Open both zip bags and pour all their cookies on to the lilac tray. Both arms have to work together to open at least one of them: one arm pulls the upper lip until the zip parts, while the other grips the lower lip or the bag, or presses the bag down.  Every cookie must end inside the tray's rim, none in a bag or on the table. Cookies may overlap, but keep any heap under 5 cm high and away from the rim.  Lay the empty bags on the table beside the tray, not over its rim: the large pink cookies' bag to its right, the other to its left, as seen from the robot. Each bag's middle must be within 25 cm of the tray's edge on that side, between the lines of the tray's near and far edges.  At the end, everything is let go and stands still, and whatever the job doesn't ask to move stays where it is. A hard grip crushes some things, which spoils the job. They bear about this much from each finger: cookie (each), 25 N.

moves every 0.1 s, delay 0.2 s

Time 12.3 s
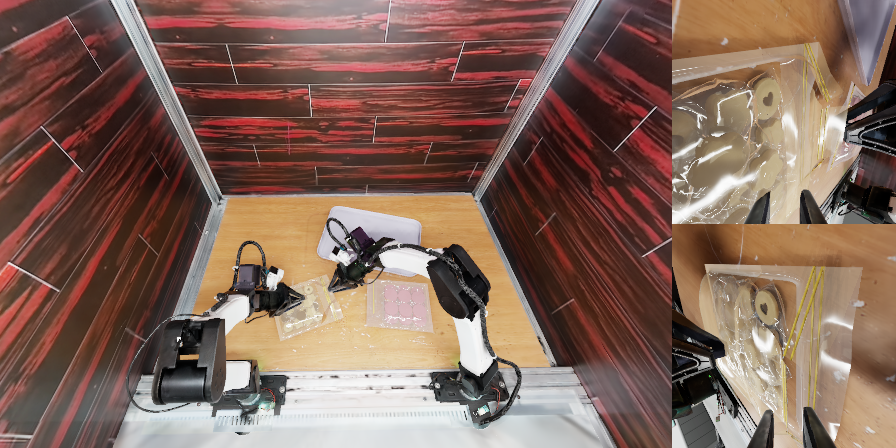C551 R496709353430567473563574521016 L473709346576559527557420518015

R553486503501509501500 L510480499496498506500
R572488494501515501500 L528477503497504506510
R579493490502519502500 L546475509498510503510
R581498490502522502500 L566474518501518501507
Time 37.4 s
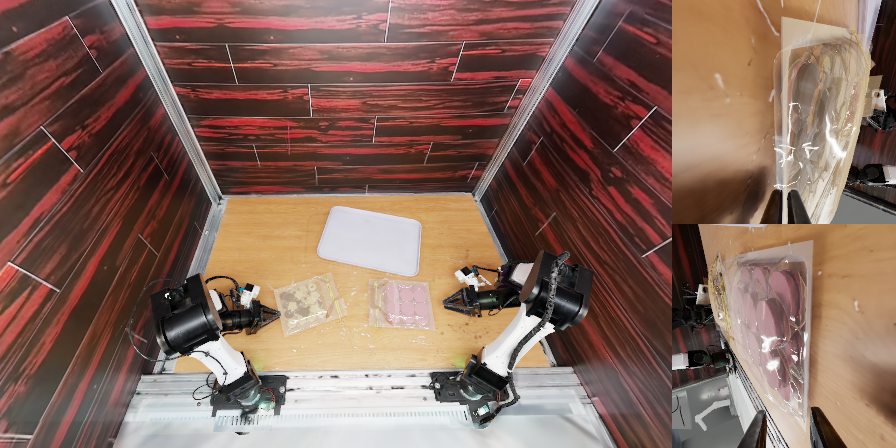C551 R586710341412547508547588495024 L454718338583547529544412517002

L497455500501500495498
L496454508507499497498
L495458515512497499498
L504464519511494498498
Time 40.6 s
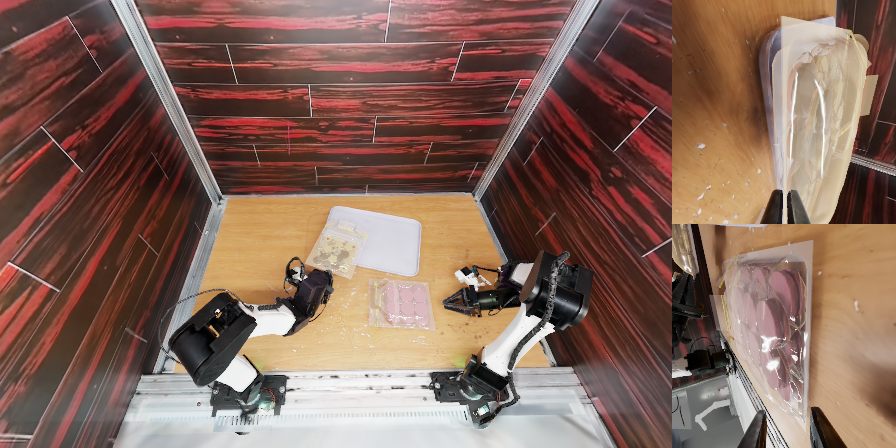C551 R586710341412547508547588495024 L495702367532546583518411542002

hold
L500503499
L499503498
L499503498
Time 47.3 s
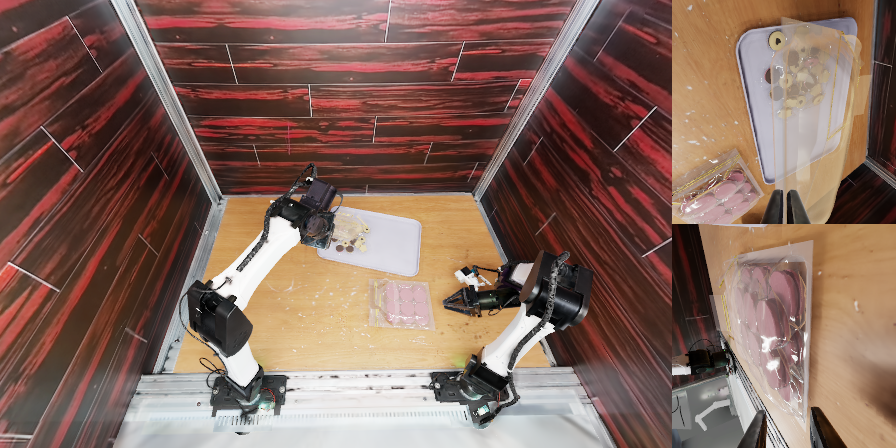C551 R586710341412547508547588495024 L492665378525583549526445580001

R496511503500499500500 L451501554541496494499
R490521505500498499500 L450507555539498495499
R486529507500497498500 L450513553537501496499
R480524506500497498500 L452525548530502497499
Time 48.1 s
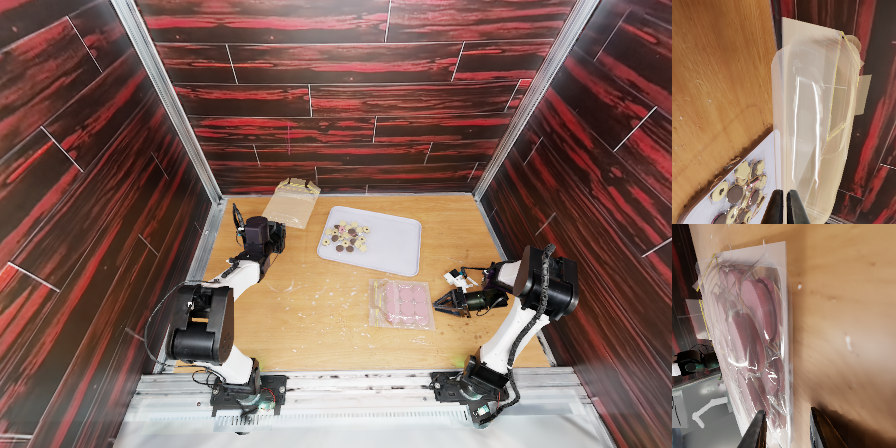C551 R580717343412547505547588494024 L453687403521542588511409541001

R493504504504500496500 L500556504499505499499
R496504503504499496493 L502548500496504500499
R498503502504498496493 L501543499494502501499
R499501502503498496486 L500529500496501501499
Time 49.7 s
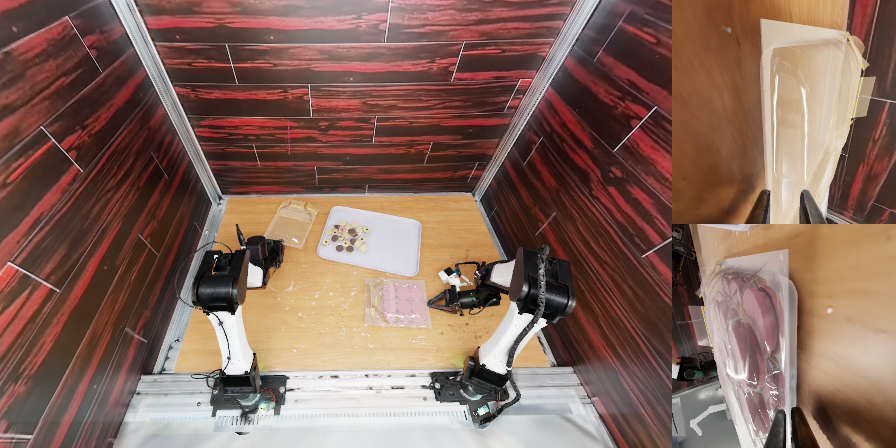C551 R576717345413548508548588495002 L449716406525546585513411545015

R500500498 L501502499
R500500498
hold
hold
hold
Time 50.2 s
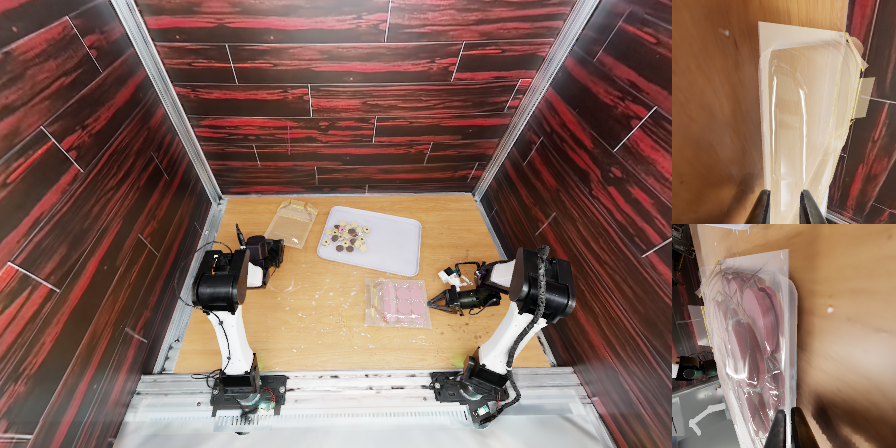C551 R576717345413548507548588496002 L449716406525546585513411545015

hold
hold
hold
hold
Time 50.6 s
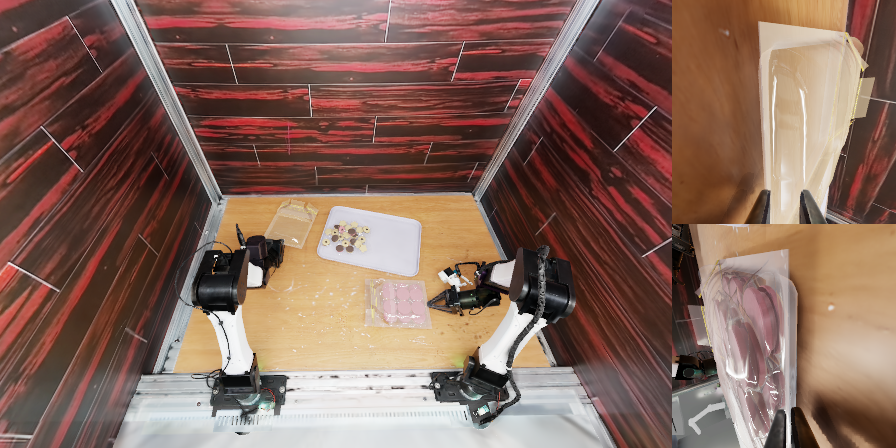C551 R576717344413548507548588496002 L449716406525546585513411545015

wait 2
R501494500 L499500494
R501487500500500502499 L498499489
R505479508506502501499 L496488482
R508471517513504502499 L494473478
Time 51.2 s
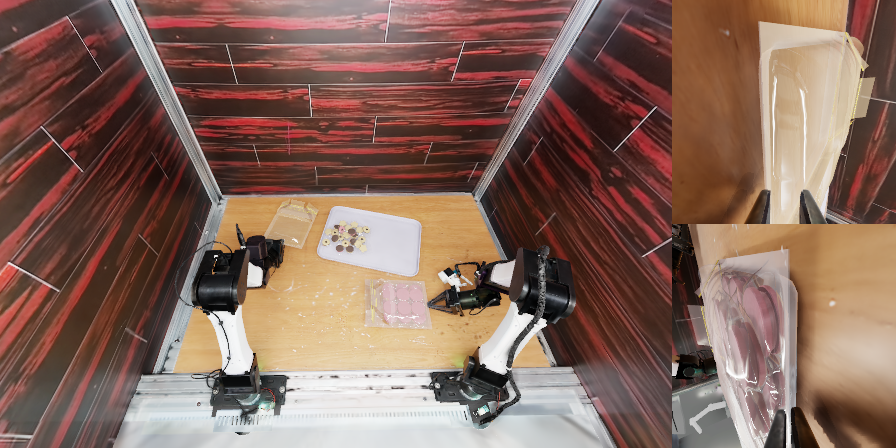C551 R576716344413549506549587495002 L449716405525547585513412545015

R506466526516512503499 L493452481503500500500
R503466530517520504499 L494442485504501500500
R497467528513525507499 L496456487
R493467527510528511499 L498475487
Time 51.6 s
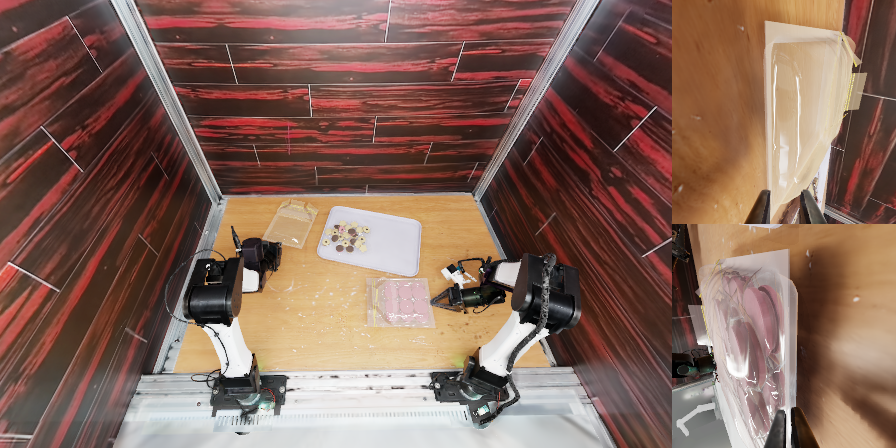C551 R577711345416552510553585500002 L448709400524546585512411545015

R493467530509527513499 L499493489496501500500
R493465530509526514499 L499498492497500500500
R491464529509524514499 L498496495
R491462527509523515499 L498492497
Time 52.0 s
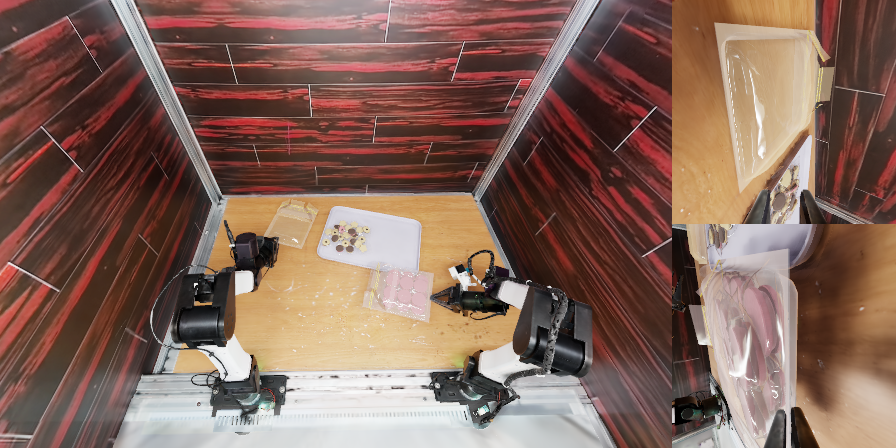C551 R575707346422553534554584491002 L447701398525546585512411545015

R490465524507523514499 L498491498
R491468522505524513499 L498491498
R492473522504527511499 L498492498
R494475523503530510499 L499495498
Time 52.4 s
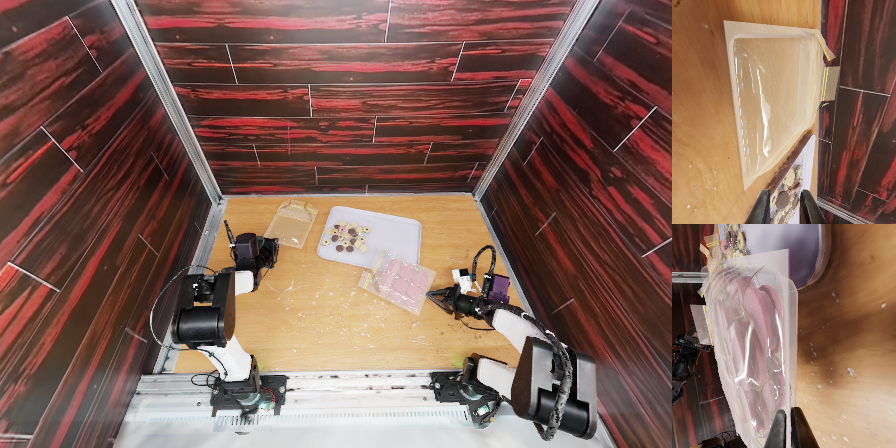C551 R572703347428548550545587480002 L448702397525547584512412546015

R496475527505533508499
R499473532508536507499 L500503498
R501473534510537506499 L500502499
R504471536512539506499
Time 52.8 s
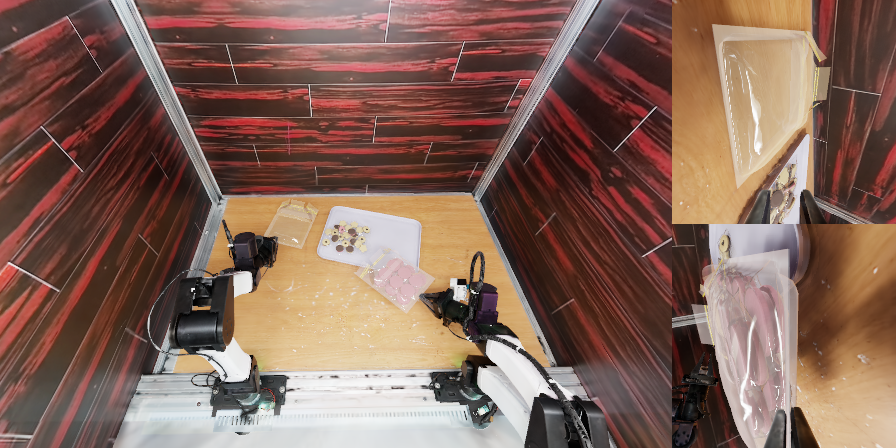C551 R566704347441551563534586461002 L447699397525546585512411544015

R506471536513539505499
R507470536514540505499
R508468534515534506499
R510467531515530506499
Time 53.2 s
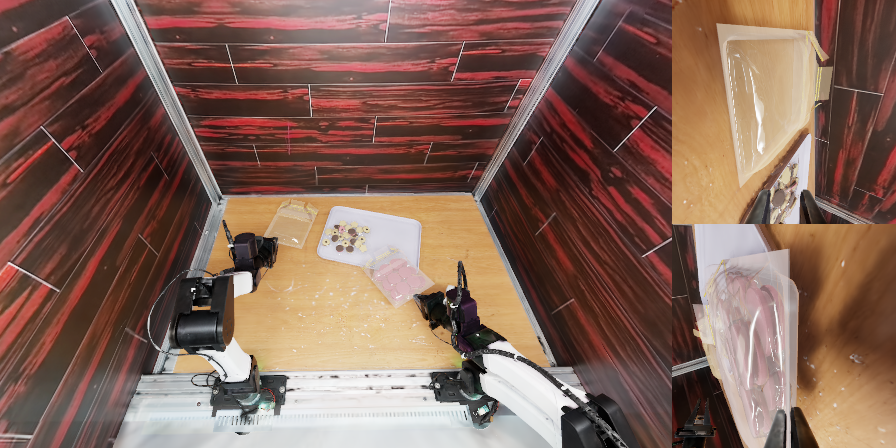C551 R563708348462557573527582450002 L447700397525546585512411545015

R511467528514523507499
R507467524513516507499
R500465522513510508499
R496465521513506508499
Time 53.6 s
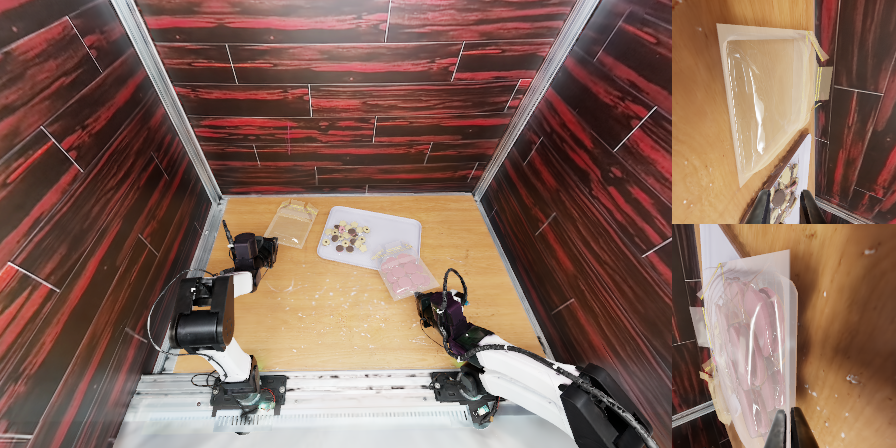C551 R566709351482557580519582446002 L447700397525546585512411545015

R493465521513504508499
R491465520513503509499
R491466519513502509499
R492470516512501508499
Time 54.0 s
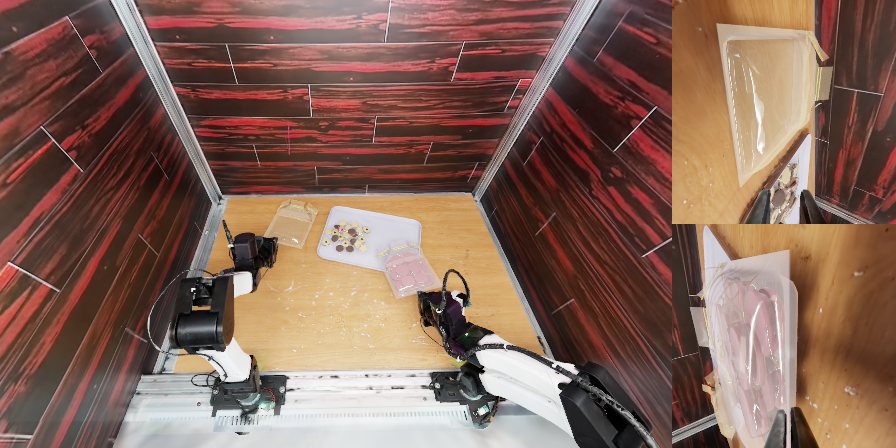C551 R567709352486556582517582446002 L447700397525546585512411545015

R493476512510500507499
R494482509508500505499
R495486507506500504499
R497490505505500503499
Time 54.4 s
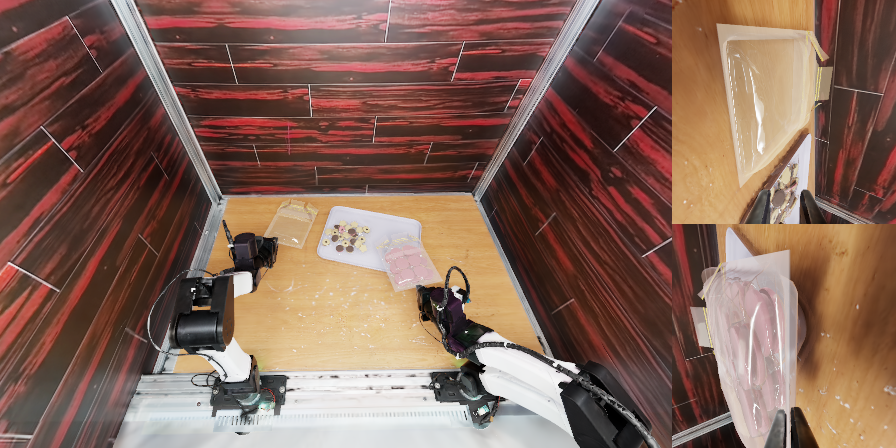C551 R566704355485550585512586451002 L447700397525546585512411545015

R498494503503500502499
R499497501
hold
R501502499
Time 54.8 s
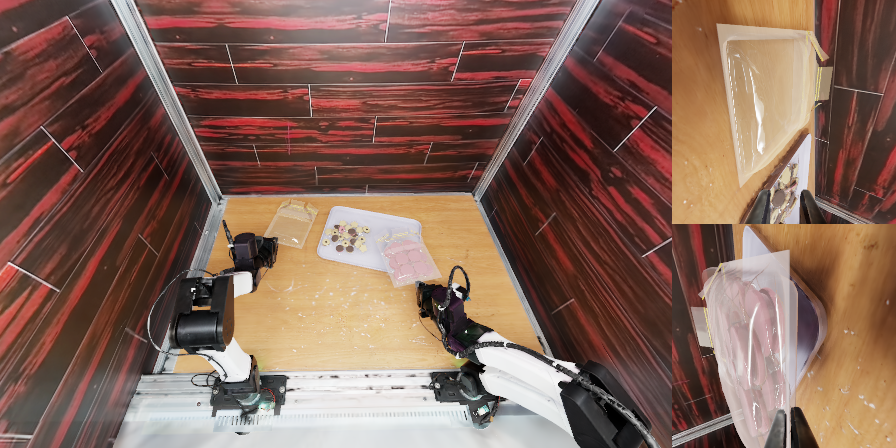C551 R565700357484545588509589456002 L447700397525546585512411545015

R501502499
R500502499
R500502499
R500502499
R500502499
R500502499
R500502499
R500502499
R500502499
R501502500496500499499
R501503501493500498499
R499503502489500498499
R499503503487500498499
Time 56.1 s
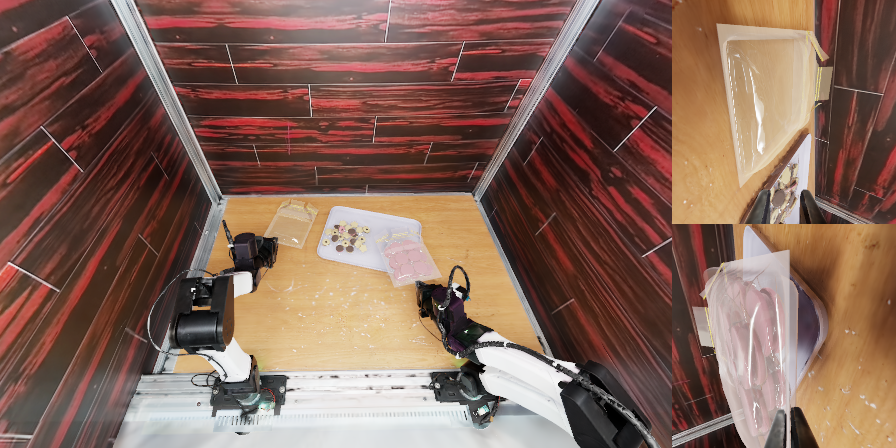C551 R565700357484546587510589455002 L447700397525546585512411545015

R499504502484500497499
R500506501483500497499
R500504500482500497499
R501503500482500497499
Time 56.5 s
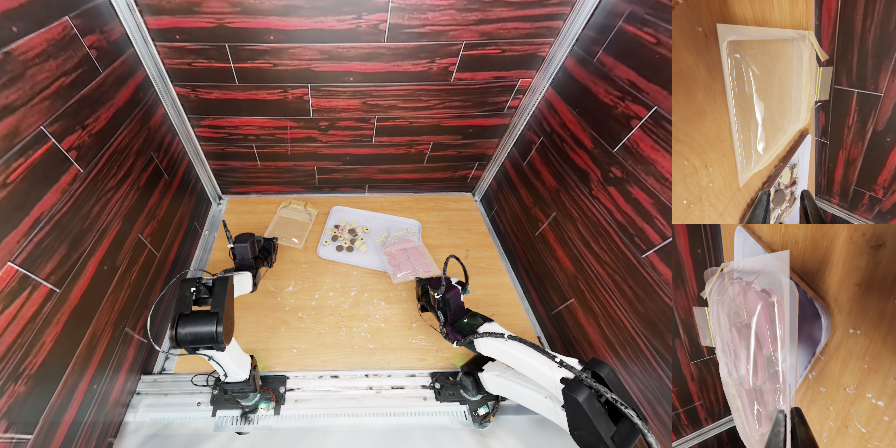C551 R564698359486555583511584447002 L447700397525546585512411545015

R501499500483500497499
R501497500483500497499
R501496499483499497499
R501495499483499497499
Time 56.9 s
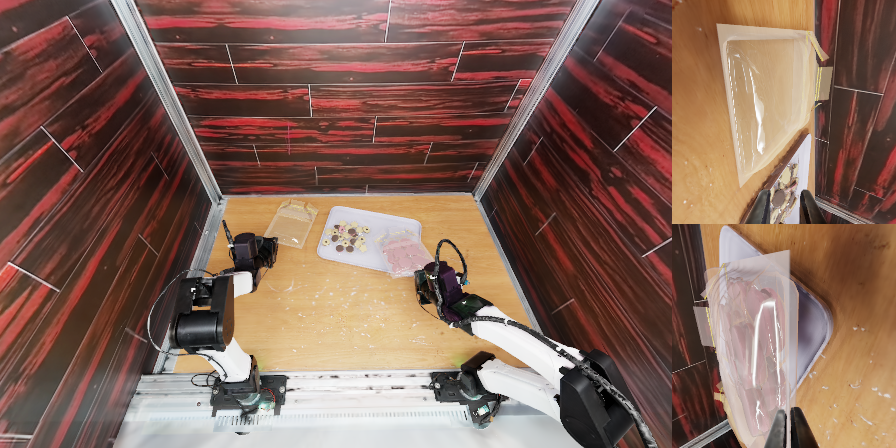C551 R564695362488565575512576436002 L447700397525546585512411545015

R501497495484499497499
R501499491485499497499
R502501484486499498499
R502502480488500498499
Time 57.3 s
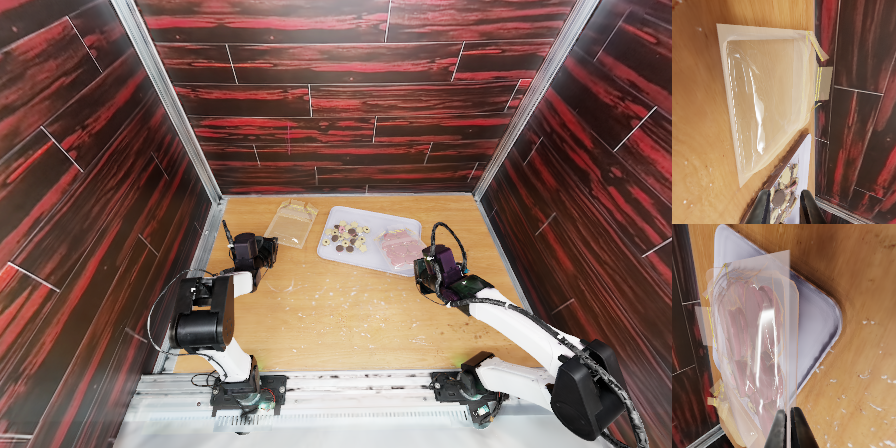C551 R563690365489573568514568428002 L447700397525546585512411545015

R502503474489500498499
R501502470490500498499
R501500466492500498499
R502498466492501498499
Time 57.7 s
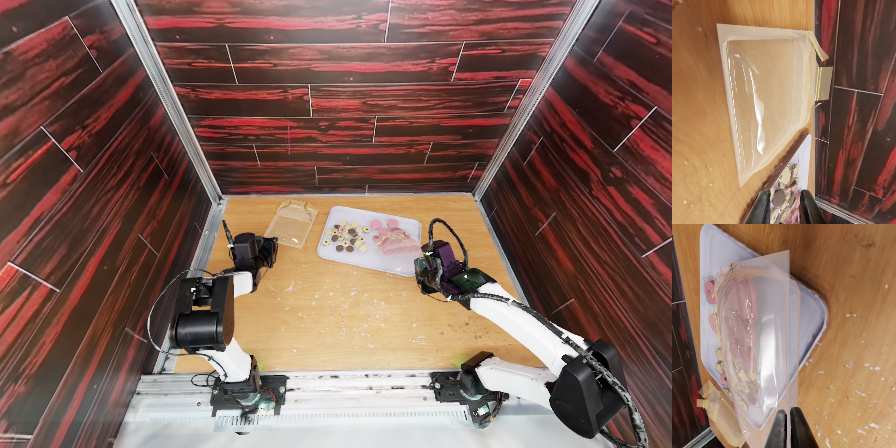C551 R563689362490578562514562423002 L447700397525546585512411545015

R504500465492502497499
R506502465491502496499
R507503466490502495499
R508503467490502495499
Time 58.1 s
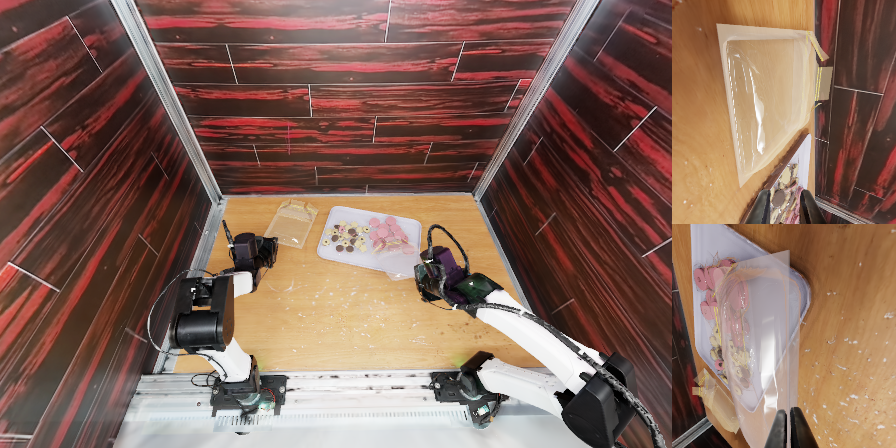C551 R560686354488579560515561422002 L447700397525546585512411545015

R509500476487503494499
R509497483485502493499
R508493495481502492499
R507494500477501491499
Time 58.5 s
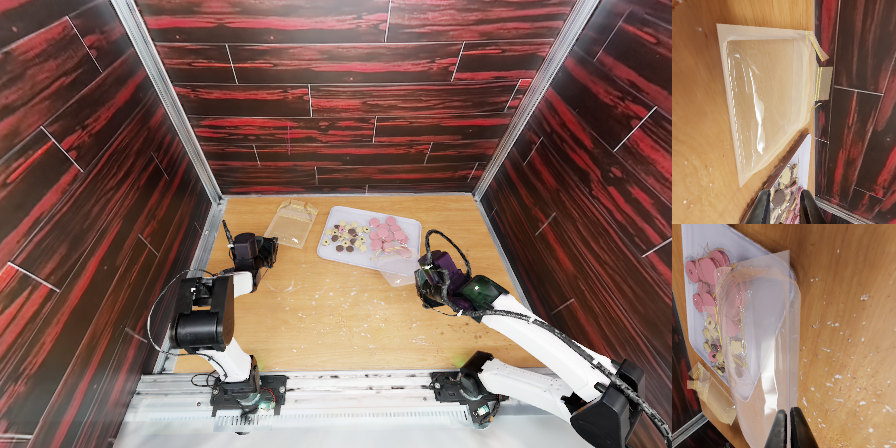C551 R559682349487581557514558420002 L447700397525546585512411545015

R508495503473500491499
R507494502471498491499
R506495498471497491499
R506496494471496492499
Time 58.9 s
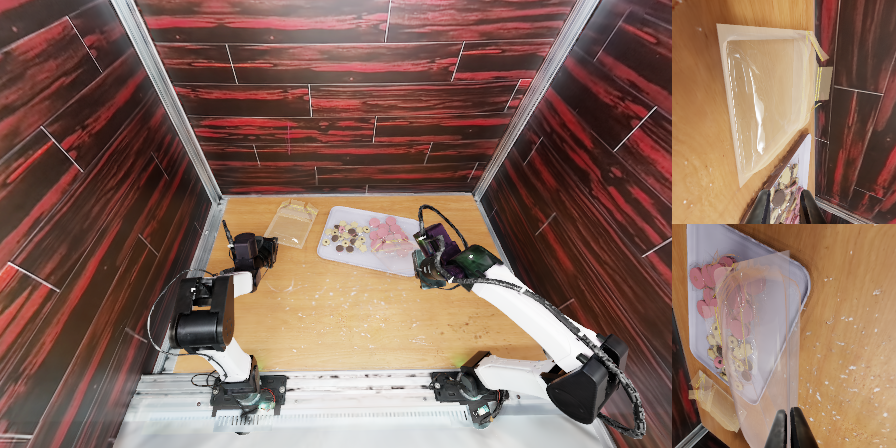C551 R557674357492588547513548413002 L447700397525546585512411545015

R508502486473496492499
R510504481475497493499
R511508475479497494499
R511510474482498494499
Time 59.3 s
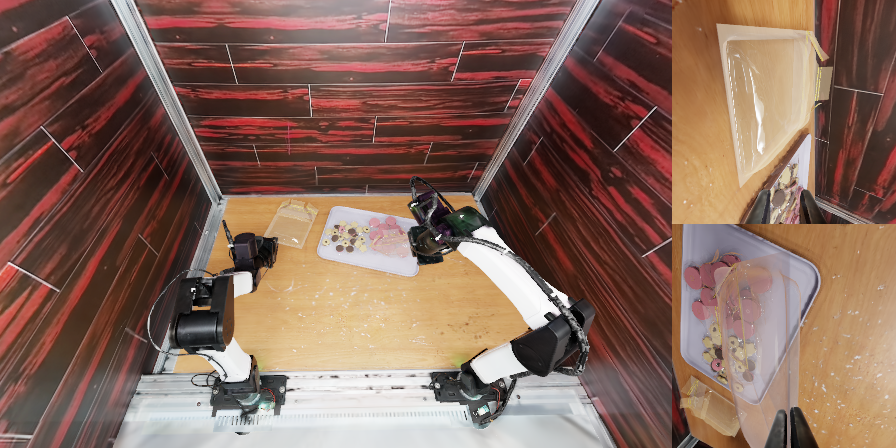C551 R556667365494594535515535408002 L447700397525546585512411545015

R510510474486498495499
R508508477489499496499
R504501486498499500499
R500493493506499503499
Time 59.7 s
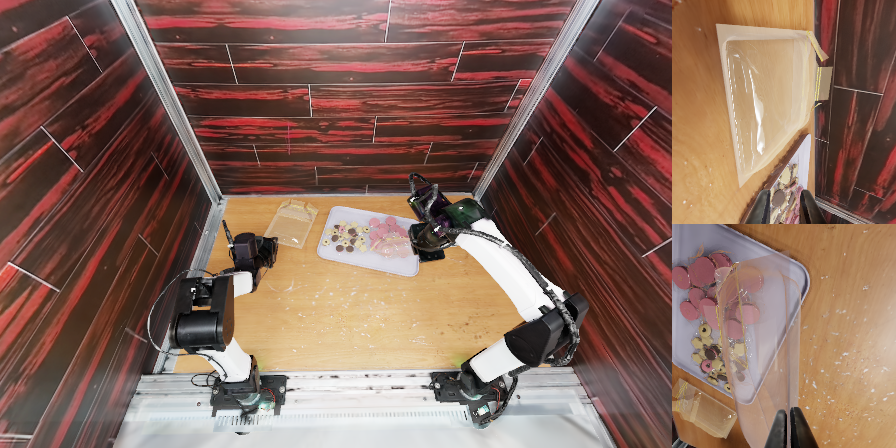C551 R556666364495596529516530406002 L447700397525546585512411545015

R514491498517499505499
R529492503524500506499
R553501502529500503499
R568505506534501501499
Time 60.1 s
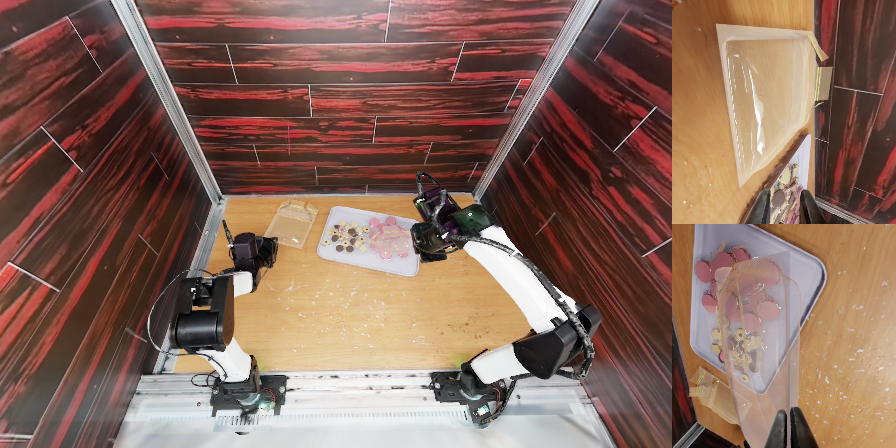C551 R557663364489591541515542410002 L447700397525546585512411545015

R573514505534499498499
R569517507533495496499
R566521512531491494499
R564525515530488492499
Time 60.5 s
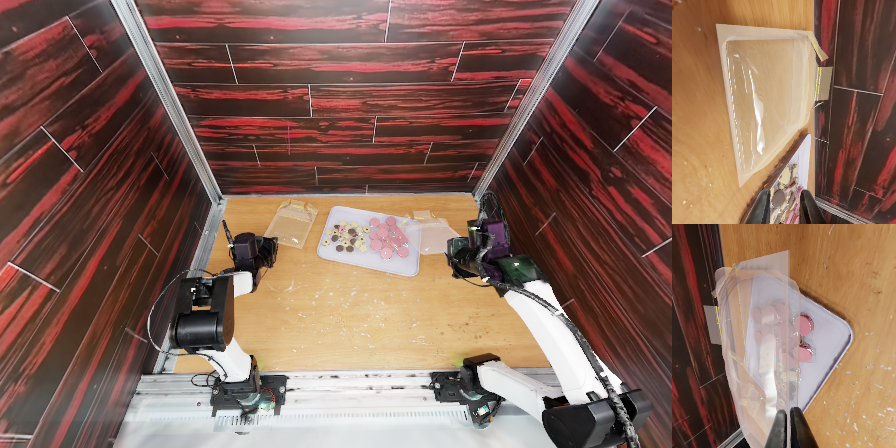C551 R582665363493571570505570429001 L447700397525546585512411544015

R561530514527485491499
R557531513526482491499
R548537510522481494499
R540544506519481497499
